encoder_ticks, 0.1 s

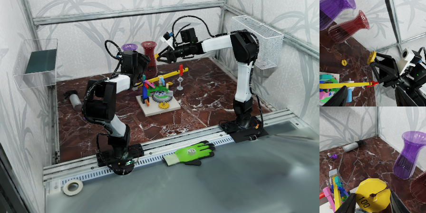R joints 24 97 71 2 -36 -14, 409 -15 237, 43 84 -34, 89 -46 -3, 47. L joints -31 58 37 13 4 -64, 310 100 270, 80 -57 -16, -13 -43 89, 66. Camera -805 397 861, 76 -26 -60, -32 -95 0
2325,3156,2854,2075,1638,1893,47,1694,2709,2465,2191,2090,1318,66

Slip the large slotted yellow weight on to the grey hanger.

2343,3066,2751,2277,1586,1981,2,1664,2727,2461,2255,2046,1206,67
